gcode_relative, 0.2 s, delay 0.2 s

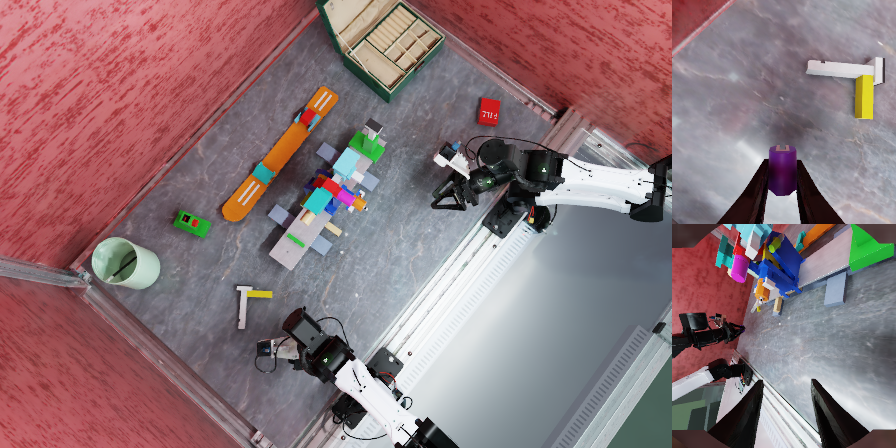R 160 -138 137, 45 73 -51, 24 -65 -72, 47. L 209 342 55, 40 28 -87, 67 -74 6, 23. Camera 149 255 1323, 13 -16 -98, -77 -64 0

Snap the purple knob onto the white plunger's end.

T1 G91 G1 X0.0 Y0.0 Z0.0 A0.0 B0.0 C0.0 S47.1
T2 G91 G1 X3.9 Y-25.0 Z7.9 A-3.9 B-2.0 C-2.8 S0.0
